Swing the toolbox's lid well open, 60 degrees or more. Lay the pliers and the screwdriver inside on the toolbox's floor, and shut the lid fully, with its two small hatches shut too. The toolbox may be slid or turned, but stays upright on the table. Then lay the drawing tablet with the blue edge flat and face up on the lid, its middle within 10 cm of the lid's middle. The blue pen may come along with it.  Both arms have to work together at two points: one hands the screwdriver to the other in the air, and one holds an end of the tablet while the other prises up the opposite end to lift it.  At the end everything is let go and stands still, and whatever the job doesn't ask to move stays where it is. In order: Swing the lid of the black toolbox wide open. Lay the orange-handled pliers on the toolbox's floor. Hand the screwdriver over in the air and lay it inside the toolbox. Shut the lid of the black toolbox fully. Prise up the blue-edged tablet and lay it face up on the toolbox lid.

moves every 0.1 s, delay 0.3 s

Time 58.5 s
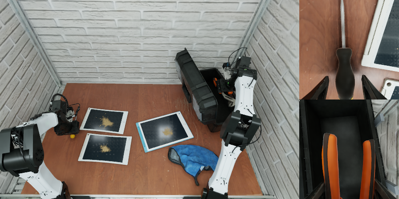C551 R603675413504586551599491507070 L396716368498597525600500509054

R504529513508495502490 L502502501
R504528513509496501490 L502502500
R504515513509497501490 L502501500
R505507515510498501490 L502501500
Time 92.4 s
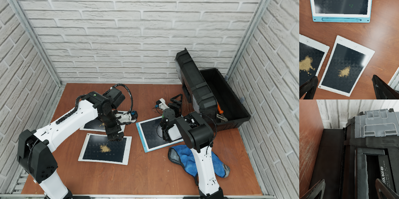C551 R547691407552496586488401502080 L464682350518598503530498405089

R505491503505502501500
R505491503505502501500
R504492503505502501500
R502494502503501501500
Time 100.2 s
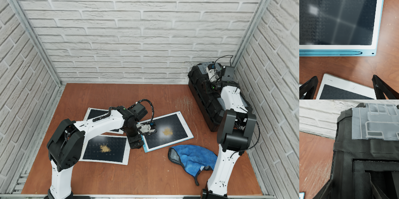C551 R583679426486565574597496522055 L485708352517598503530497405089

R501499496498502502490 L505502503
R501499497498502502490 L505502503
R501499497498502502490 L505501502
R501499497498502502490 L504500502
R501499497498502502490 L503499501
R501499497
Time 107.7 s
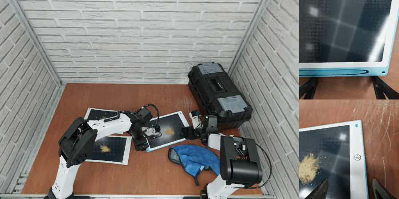C551 R555714373467569564594517530071 L490718354518598504529499404089

R503515498
R502510498
R501505497
R497502495
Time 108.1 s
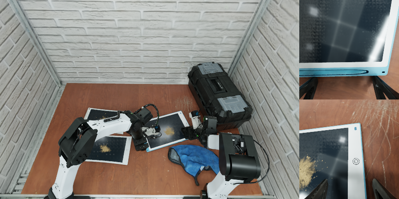C551 R555716375467567567594516531071 L490718354518598504529499404089

R493503493
R491503493
R489503492
R490503491
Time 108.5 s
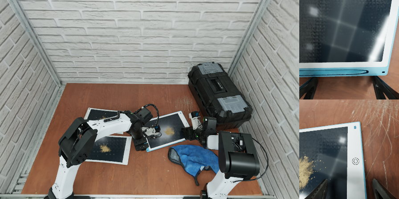C551 R555717375467566567594516530071 L490718354518598504529499404089

R489503490
R487489487505499505500
R485476485513496509500
R481464485519492512500
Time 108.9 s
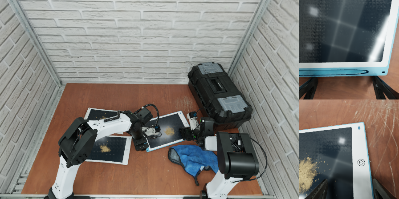C551 R552717375469566569595514529071 L490718354518598504529499404089

R477456487524489514500
R473451489526486516500
R471449488527484517500
R469448487527483517500
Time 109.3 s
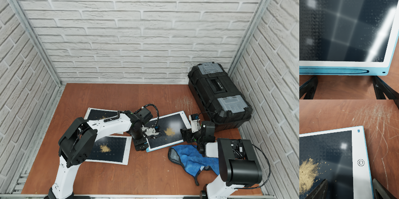C551 R553713372471557577596512527071 L490718354517598504528499404089

R468447486526482517500
R469450485522484518500
R471456485518486519500
R476466486511491521500
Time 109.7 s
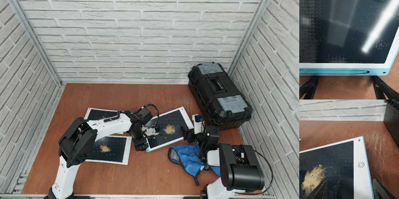C551 R552701371465533587594513533071 L490718354517598504528499404090

R479474487505494523500
R482481489498497525500
R484487491493499527500
R486493492488500528500
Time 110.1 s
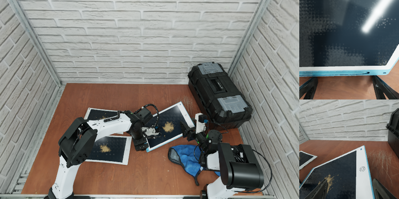C551 R548688371458510590590520539071 L490718354517598504528499404090

R486496492486499529500
R487501492484498529500
R489508493481498529500
R490512494479497529500
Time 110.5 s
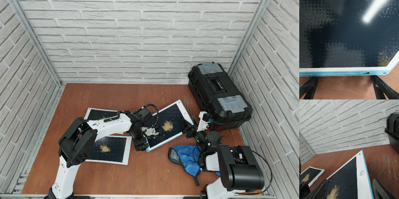C551 R547681371462501592585539535071 L490718354517598504529499404090

R491513495478496529500
R493512496479494526464
R496507497482494522465
R497507497484490516482
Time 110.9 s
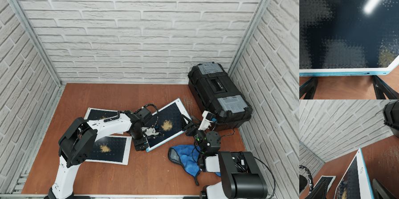C551 R546680370463502593572564527071 L490718354517598504529499404090

R499508496486488511500
R498507495489488508500
R495506494491488505500
R494506494492487503500
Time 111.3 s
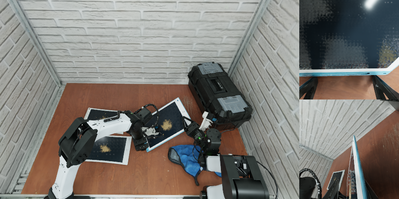C551 R545683370456512589556581517036 L490718354517598504529499404090

R495506494493487502500
R496507494494487501500
R496506494496489500500
R496505495497492500500
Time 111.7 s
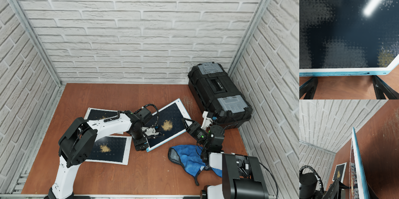C551 R545686369447519583550586513036 L490718354517598504529499404090

R497503496499494500500
R498501497500496500500
R500499499501497499500
hold
